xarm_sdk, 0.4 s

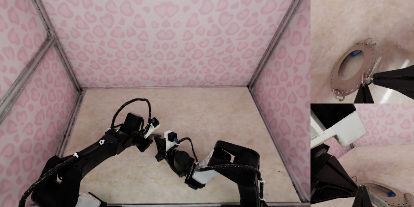R 289 57 128, 82 58 -3, 54 -79 -29, 1. L 296 91 115, 38 -49 -79, -80 -61 0, 2. Camera -123 56 879, 64 1 -77, -1 -100 -1
right.set_servo_cartesian([289.4, 56.8, 128.1, -95.9, -73.0, -49.2])
right.set_gripper_position(13)
left.set_servo_cartesian([295.6, 90.7, 114.9, -179.8, -38.1, -52.8])
left.set_gripper_position(21)

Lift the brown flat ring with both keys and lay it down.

right.set_servo_cartesian([285.9, 58.3, 125.7, -115.9, -67.3, -26.3])
right.set_gripper_position(0)
left.set_servo_cartesian([288.4, 96.0, 109.6, -180.7, -37.9, -51.9])
left.set_gripper_position(0)
